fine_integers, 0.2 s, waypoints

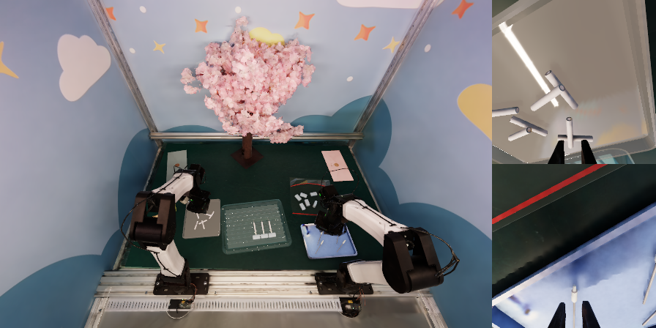R 194 -270 34, -1 -1 -100, -49 -87 1, 17. L 286 252 40, -6 -16 -99, 93 -36 0, 16. Camera -128 66 883, 63 0 -77, 0 -100 0
19392,-27049,3364,30286,-7932,-117,1663,28628,25246,4041,25002,17250,-2162,1602

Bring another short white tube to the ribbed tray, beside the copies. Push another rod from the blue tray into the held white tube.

19380,-27052,3369,30290,-7932,-99,1702,28262,25044,3373,24830,17400,-2343,1712
